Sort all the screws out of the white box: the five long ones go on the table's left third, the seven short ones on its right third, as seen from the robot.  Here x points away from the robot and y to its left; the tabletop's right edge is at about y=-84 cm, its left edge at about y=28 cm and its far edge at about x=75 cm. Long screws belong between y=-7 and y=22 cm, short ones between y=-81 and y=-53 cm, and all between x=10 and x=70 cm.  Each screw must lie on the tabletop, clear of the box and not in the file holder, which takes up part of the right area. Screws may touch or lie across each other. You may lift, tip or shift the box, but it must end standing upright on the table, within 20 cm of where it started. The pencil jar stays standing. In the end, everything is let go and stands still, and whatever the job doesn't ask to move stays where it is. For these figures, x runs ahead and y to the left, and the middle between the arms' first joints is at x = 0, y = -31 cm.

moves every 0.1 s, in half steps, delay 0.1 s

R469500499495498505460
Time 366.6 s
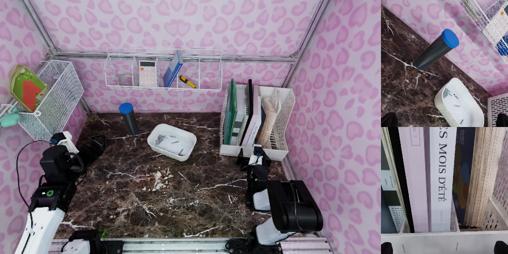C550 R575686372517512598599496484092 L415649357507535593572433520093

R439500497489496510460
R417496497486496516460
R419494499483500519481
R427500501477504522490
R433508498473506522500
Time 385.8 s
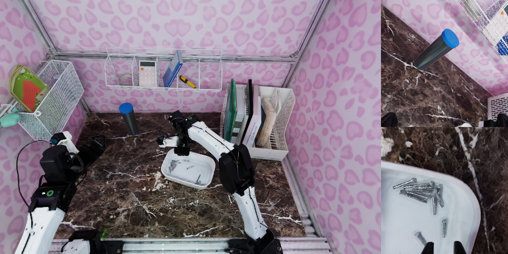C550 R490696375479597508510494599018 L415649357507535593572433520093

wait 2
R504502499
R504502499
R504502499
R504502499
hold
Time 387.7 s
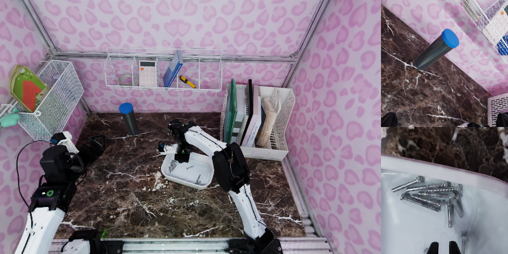C550 R491709372484599499513503599010 L415649357507535593572433520093

R493536505
R494534503
R495534505
R495532505
R495534505
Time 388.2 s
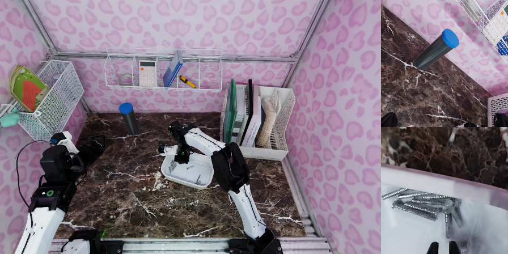C550 R491713372484599500513503599010 L415649357507535593572433520093

R494534503
R494528503
R496522503
R496516503
R496516501
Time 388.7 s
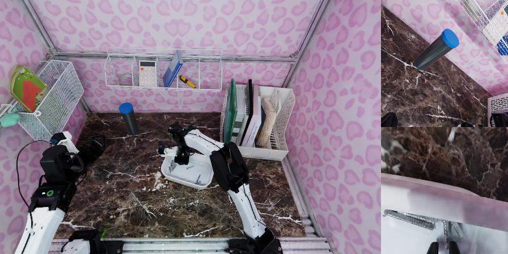C550 R491715372484599500513502599010 L415649357507535593572433520093

R496514501
R496514501
R498514500
R498512498
R500508500
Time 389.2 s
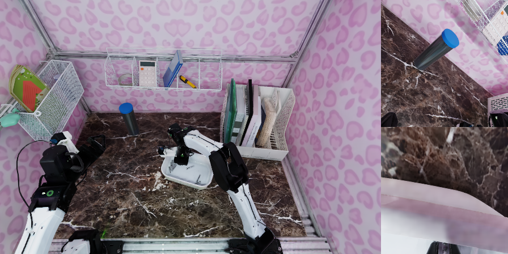C550 R490716372485599501514502599010 L415649357507535593572433520093

R500506500
R500506500
R500506500
R500506500
R500506500
R500506500
R500506500
R500506500
R500504500
R500504500
R500504500498500500489
R500506500498500498489
R502504500
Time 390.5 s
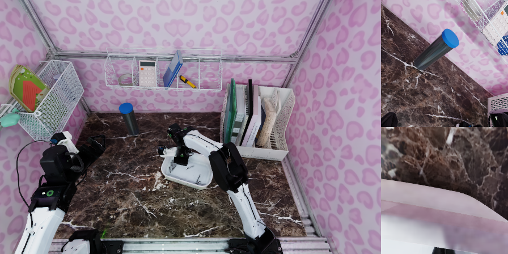C550 R490716372485599501514502599002 L415649357507535593572433520093

R502504500
R504506497
R504462497
R504420497
R504382499
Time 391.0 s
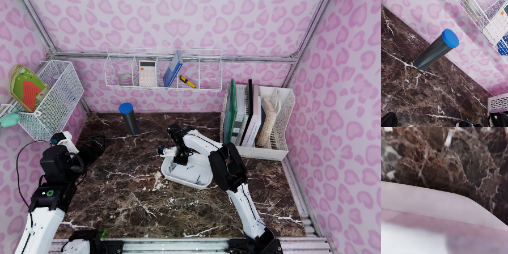C550 R490716373486599500515502599002 L415649357507535593572433520093

R504350497
R507376493
R514418484
R519454477
R513458482
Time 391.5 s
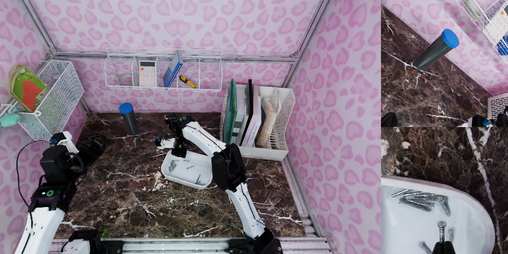C550 R489702373486599499515503599002 L415649357507535593572433520093

R509458491
R503458495505500503498
R498458502507500507498
R497458505509500507498
R497466505507500507498
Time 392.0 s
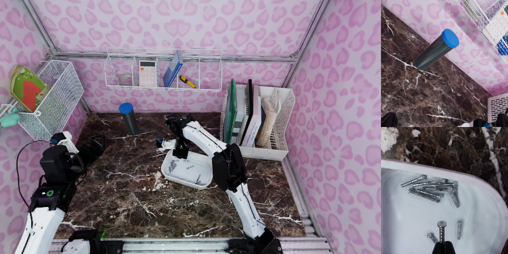C550 R491699372487599499515503599002 L415649357507535593572433520093

R497482505
hold
R498510502
R500510500
R500510500
R500510500
R498510500
R500510500
R500510500
R500510500
R500510500
R519500493498502498498 L528514500492506503460
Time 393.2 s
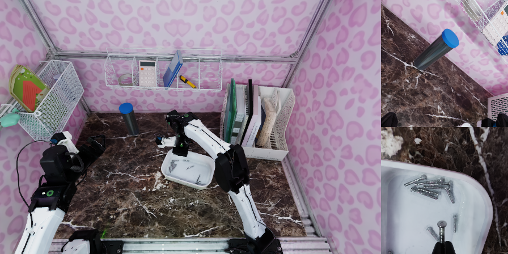C550 R490696372485599501514501599002 L415649357507535593572433520093

R537490488498506498498 L555526500485514504460
R550480482500506498498 L573536499479518507460
R557454487505508503498 L570538497477516510466
R556436493511508506498 L566536498478514512476
R552438494511508506498 L561534499478512512492
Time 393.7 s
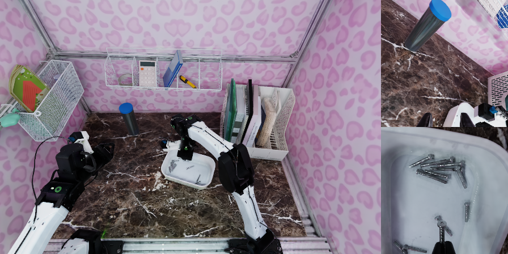C550 R500696368487599498519504598002 L432657356521549585578439516021

R553452492509508505498 L561530499480510513500
R557464487507506503498 L563530500480510513500
R557472487504506501498 L561530499480510513500
R557472487507506503498 L559532499480512515500
R557472487507506503498 L561530501482512515500
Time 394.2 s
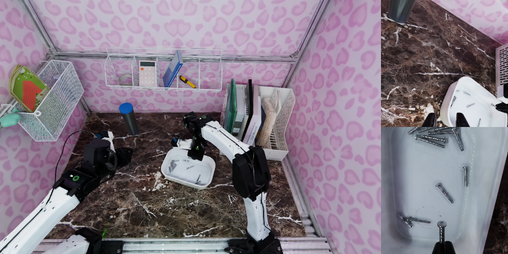C550 R511693365487599499525504597002 L447664356527562574585449512021

R556476485507504503498 L559530499482512515500
R557478487509504503498 L563532500482514517500
R559486487509504503498 L563532500482514517500
R555488487507504503498 L561530501484514517500
R555492489507504503498 L561532499485514519500
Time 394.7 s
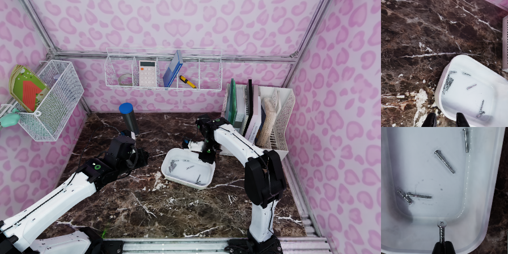C550 R522692361487599500530504595002 L461671356530572563590457506021

R555496489509504503498 L562534498485516521500
R553498488509502503498 L561530499485516521500
R553500488509502503498 L561534499485518523500
R553502490509504503498 L562536498486520525500
R549504490507504503498 L556534497488520524500
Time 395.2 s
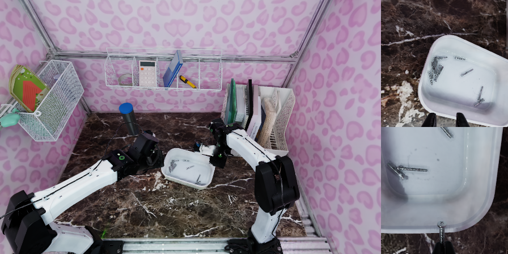C550 R533695358487599501535504593002 L476677356530580551594467497021

R551510490507504503498 L558538495488522526500
R551512490509502503498 L560540495488524528500
R547512491509502503498 L556536495488522526500
R547514491509502503498 L556540493488522528500
R548516495509502503498 L555542491487524530500
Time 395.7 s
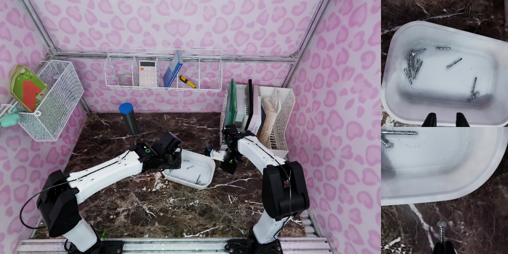C550 R544701354486599501541505591002 L491684356527587541596478485021

R543516493508502501498 L549540492488522528500
R545518493508502501498 L551544490489524530500
R543518493508502501498 L545546489489524530500
R543518493508502501498 L545542489489524530500
R528508500508500501498 L522534488492516526500
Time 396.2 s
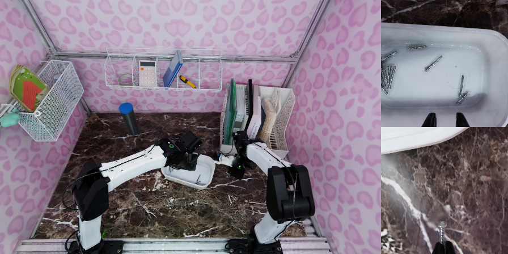C550 R554707351486599502545505589002 L505690356522592532595488471021

R520504501508498501498 L512530486492514524500
R518502501508498501498 L506528489494512523500
R522504499506500501498 L513526492495512521500
R520502497506500501498 L511530490495512521500
R516500499506500501498 L504528489495510521500
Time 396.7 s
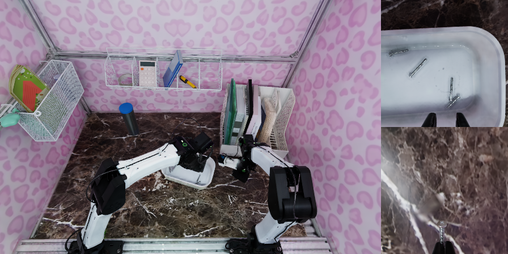C550 R558710351486599503547504588002 L511693356518594528593494463021

R512498498506498501498 L501526492495508519500
R512498498 L499524494495506517500
R512498498506498499498 L499524492497506517500
R514498498 L501524492497508517500
R510494498 L496522490497506517500
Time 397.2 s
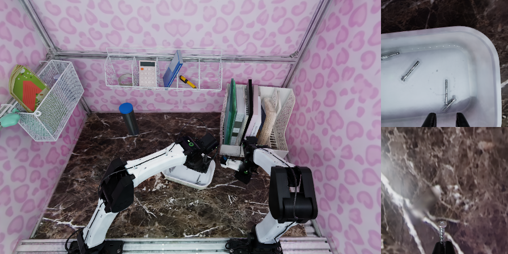C550 R560712350486599504547503588002 L515695356515595526591497459021

R508492499 L493518491496504515500
R504490499 L487518492496502515500
R504490499 L487516494498502512500
R504490499 L487518494498502512500
R504490499 L487518496498502511500
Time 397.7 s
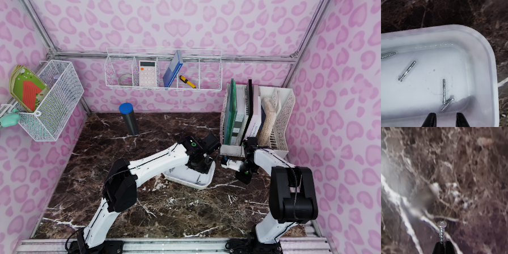C550 R561712350486599505547502588002 L515695355514596526591498458021

R504492497 L489516496498500511500
R504496497 L493508497499500506500
L498502498
hold
hold
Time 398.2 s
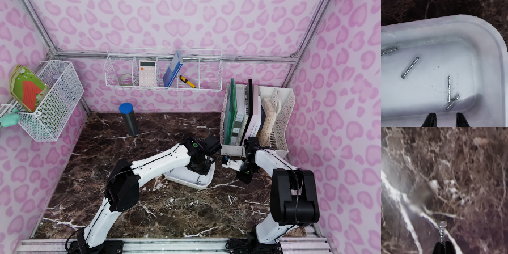C550 R561711350486599507546501589002 L513697354509597525591502458021

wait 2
R500508498 L507526503
R500512498 L513554504500498498500
R500512498 L511556502
R500514502 L506570499
R501516504 L504568497
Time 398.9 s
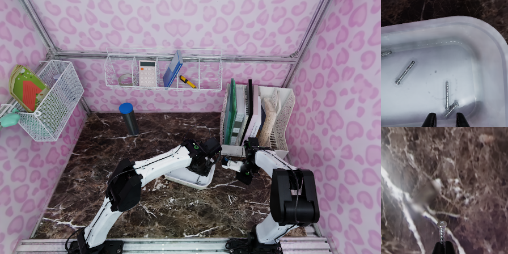C550 R561712349486599506546501589002 L514704355509597525591502458021

R501518506 L504562499
R501516504 L504546501
R501516506 L504540501
R501518504 L504538501
R501520504 L500540498
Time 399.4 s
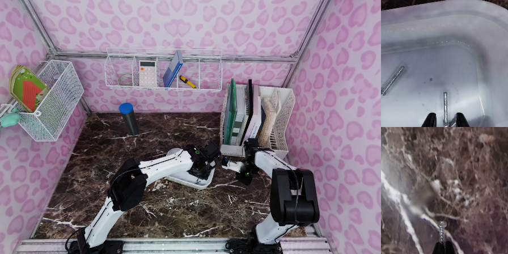C550 R561713350486599507546500589002 L515710355510596525591502458021

R500522502 L497540496
R500520502 L497538496
R500520502 L497536496
R501520504 L497536496
R501522504 L495538497
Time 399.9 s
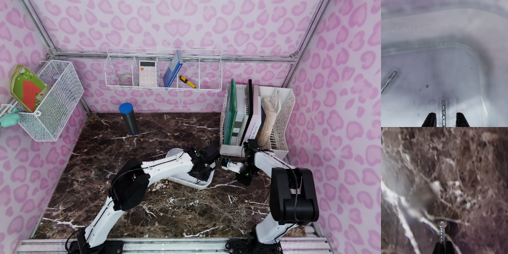C550 R561714349486599507546500589002 L515714355510596525591501458021

R501520504 L495532497
R500516502 L495526497
R500512502 L495520497
R500512502 L495518495
R500512502 L493520495
